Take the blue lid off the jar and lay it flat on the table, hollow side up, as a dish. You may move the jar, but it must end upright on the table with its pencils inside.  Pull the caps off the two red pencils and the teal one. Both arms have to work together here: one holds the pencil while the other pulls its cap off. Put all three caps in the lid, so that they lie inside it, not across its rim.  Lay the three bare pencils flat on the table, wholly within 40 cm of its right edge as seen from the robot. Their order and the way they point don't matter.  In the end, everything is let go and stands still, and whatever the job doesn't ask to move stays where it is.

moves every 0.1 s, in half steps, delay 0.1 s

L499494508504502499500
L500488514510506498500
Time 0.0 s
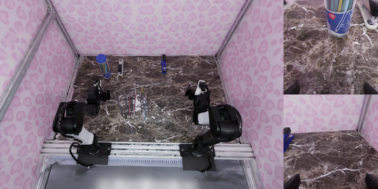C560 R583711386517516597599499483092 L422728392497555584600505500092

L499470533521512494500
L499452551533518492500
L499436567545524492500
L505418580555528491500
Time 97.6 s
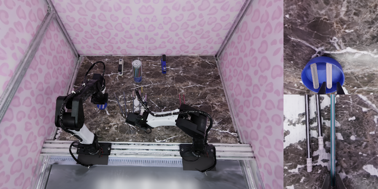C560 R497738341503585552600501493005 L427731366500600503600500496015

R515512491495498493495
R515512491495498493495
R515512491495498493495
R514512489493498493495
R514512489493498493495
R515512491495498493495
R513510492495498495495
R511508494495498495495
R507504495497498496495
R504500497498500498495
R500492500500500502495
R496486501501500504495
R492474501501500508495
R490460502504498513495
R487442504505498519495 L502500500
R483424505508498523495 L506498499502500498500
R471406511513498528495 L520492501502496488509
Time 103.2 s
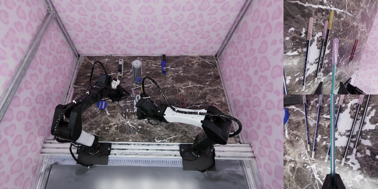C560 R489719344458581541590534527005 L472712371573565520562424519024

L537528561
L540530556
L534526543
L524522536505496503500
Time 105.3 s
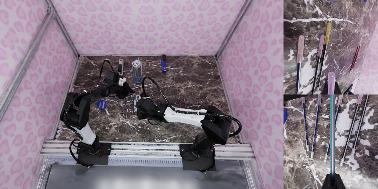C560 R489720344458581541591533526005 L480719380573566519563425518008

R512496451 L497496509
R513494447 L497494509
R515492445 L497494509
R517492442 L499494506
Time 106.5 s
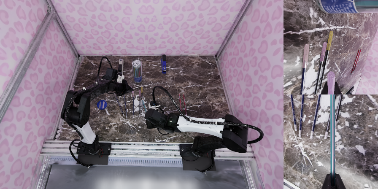C560 R505720331463583541593531521005 L476718384570569519567428519008

R596512530505506483495 L409522453493518542493
R594512527503504483495 L406524447491520544493
R593514525501504484495 L405520445491522544493
R593516523501502484495 L406514447493522544493
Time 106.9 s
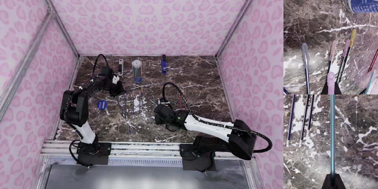C560 R519722338471584545596525514005 L464721381557581513580442517008

R591516521501502484495 L404512447493522544493
R589516519501500484495 L404510445494522546493
R587516522499500484495 L404506447494522546493
R587516522499500484495 L402504448493524544493
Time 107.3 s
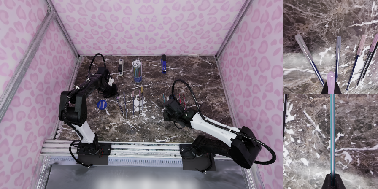C560 R533724343480586547598519507005 L451724377540591507591460513008

R587516520499498484495 L402502450493522544493
R584516518499498484495 L400502450493522544493
R582514519501496484495 L402502448491522544493
R576514520502496486495 L410506448491520542493
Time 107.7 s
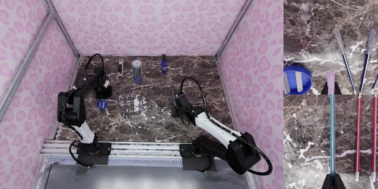C560 R548726348489587548599512501005 L438726373521598503597478506008

R568512519502496488495 L420510449490518536493
R549508516502494489495 L437510450489516528493
R539506516503492491495 L454512453489514520493
R531508513503492493495 L467512459491510516493
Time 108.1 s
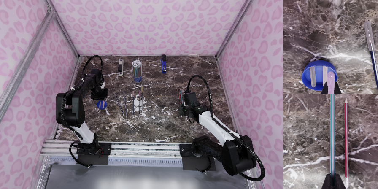C560 R560727352496588547600506497005 L428727371507600501600493500008

R531506513503494493495 L477514461492508512493
R524506510503496495495 L482512467493508509493
R520506509501496496495 L485510472495506507493
R514506508501496496495 L485506474495506505493
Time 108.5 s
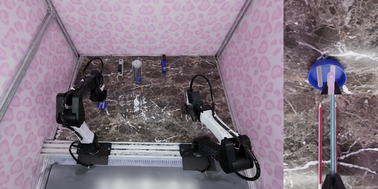C560 R565728353499588547600503497005 L426729369502600499600498498008

R513504506 L487508474494506503493
R514502508 L489508471494504503493
R516500509504498497495 L491512471492504503493
R512500508 L491510471492504503493
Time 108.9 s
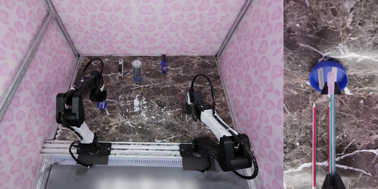C560 R567729354500588547600501496005 L425730369502600500600499497008

R505500507 L491508471492504503493
R503498506 L491508471492504503493
R501498506 L493508469492504503493
R501498504 L493506469492504503493
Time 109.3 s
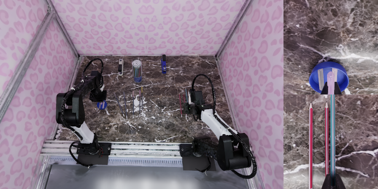C560 R569729355501588547600501497005 L425730370501600501600499497008

R501498504 L493506469492504503493
R501498504 L494502475494504501493
L495496485
L496494490
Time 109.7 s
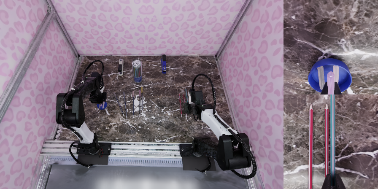C560 R569729355501588547600501497005 L425731367500600498600500496008

L499496494
L499500496
hold
hold
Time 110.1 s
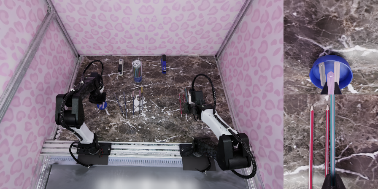C560 R569729355500588548600501498005 L424731366500600498600499495008

hold
hold
hold
hold
hold
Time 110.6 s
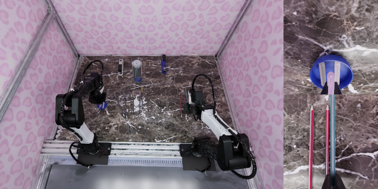C560 R569729355500588548600501498005 L424731366500600498600499495008

hold
R502506500
R506512499 L500504500502498500493
R512526500 L498506502504496501493
R518536501 L499508504508496501493
R519542503 L497510509508496501493
R517542505 L497512509504496501493
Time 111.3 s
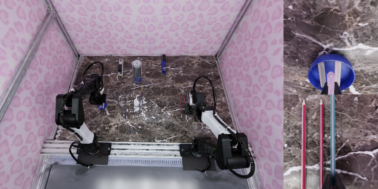C560 R571733354501588547600501496005 L424733364500600497600499495008

R510528510 L497514509502496500493
R504516511506496499495 L499516506498496500493
R499508508502496500519 L499516504
R499506504500496500519 L500516502
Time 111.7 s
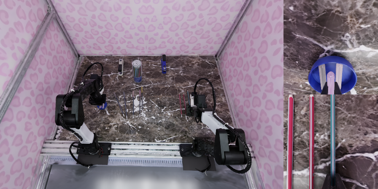C560 R574738354501588548600500496007 L424733365500600498600500496008

R498502502500498500515 L501512504498498500514
R498500500 L501510504498498500507
R497482494 L501510504498498500505
R496466490 L501510504
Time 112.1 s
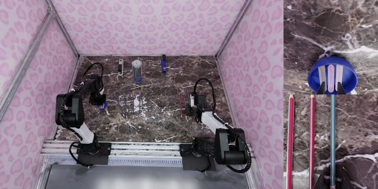C560 R574738355501587549600500497023 L424734365500600497600499496017

R497440482 L501498506504498499500
R497420480 L500484510508498501500
R498412476 L501466504514498500500
R499418468492498499500 L501446496518498501500
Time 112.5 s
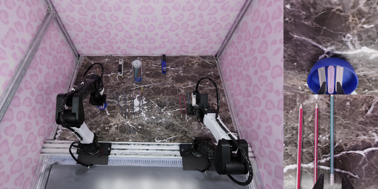C560 R574728354501585552600501497023 L424734365500600497600500496015

R498440462488498500500 L502434475518498501500
R496456464486498500500 L501432457512498500500
R497478470488498500500 L502454453
R497488480490498500500 L501472459
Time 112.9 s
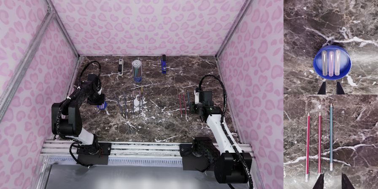C560 R574718351501586551600500497023 L424725362501600507600500497015

R496492487494498501500 L503484467
R495490495 L502488477
R496488499 L503488483
R496486501 L502490489
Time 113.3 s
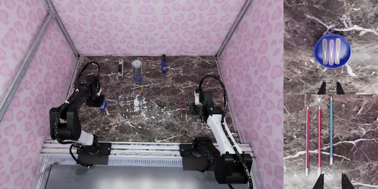C560 R574718349501588548600500497023 L423724359501600505600499498015

R496488503 L503490491
R496492503 L501490494
R498496500 L501490494
L501492496
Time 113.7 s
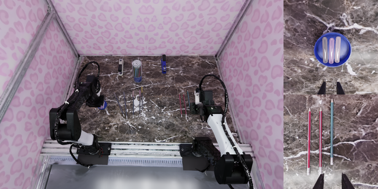C560 R574717349501587549600501497023 L423723358501600505600499498015

L501496496
hold
hold
hold
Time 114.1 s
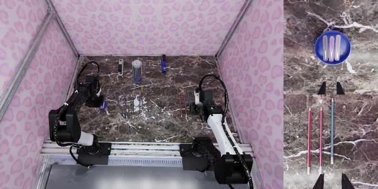C560 R573717349500588548600501498023 L423723357501600505600499498015

hold
hold
hold
hold
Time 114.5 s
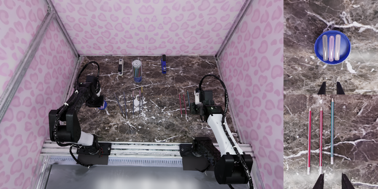C560 R573717349500588548600501498023 L424723357500600505600500498015

hold
hold
hold
hold
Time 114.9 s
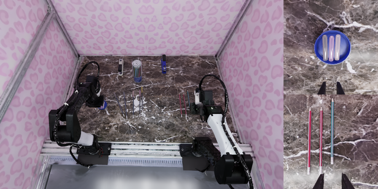C560 R573717349500588548600501498023 L424723357500600505600500498015

hold
hold
hold
hold
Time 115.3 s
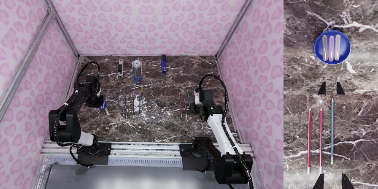C560 R573717349500588548600501498023 L424723357500600505600500498015

done
